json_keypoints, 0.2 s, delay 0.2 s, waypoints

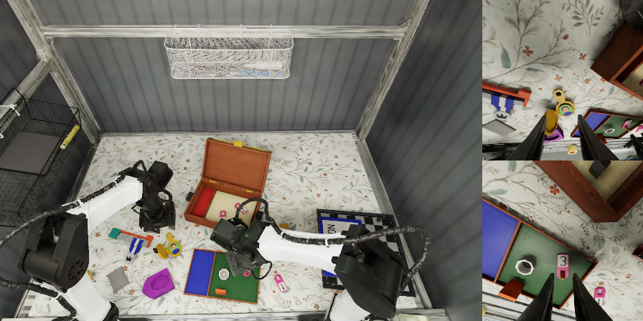R 172 -59 50, 20 7 -98, 37 -93 0, 29. L 275 185 67, -6 -10 -99, 18 -98 9, 47. Camera -122 -49 882, 63 -1 -77, -2 -100 0
{"right": {"points": [148.2, -68.3, 167.5, 162.6, -36.8, 50.1, 180.9, -82.2, 50.3]}, "left": {"points": [282.4, 197.3, 186.1, 281.1, 152.7, 69.8, 269.0, 217.9, 64.0]}}

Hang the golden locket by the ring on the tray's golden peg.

{"right": {"points": [148.5, -69.5, 167.1, 162.4, -37.4, 49.9, 180.6, -81.2, 49.7]}, "left": {"points": [298.1, 199.7, 180.6, 294.8, 160.2, 62.6, 265.6, 219.1, 62.1]}}
